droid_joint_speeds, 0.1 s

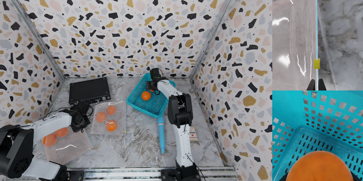R joints 11 136 113 -34 8 13, 582 -210 67, 56 -2 -83, -7 -100 -2, 70. L joints -15 90 45 -35 -16 -49, 282 276 27, 25 21 -94, 59 -81 -2, 3. Camera -57 -55 792, 64 -2 -77, -1 -100 2

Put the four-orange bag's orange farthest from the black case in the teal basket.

[0.00, 0.07, -0.01, 0.06, 0.01, 0.01, 0.32, 0.00, 0.00, 0.00, 0.00, 0.00, 0.00, 1.00]
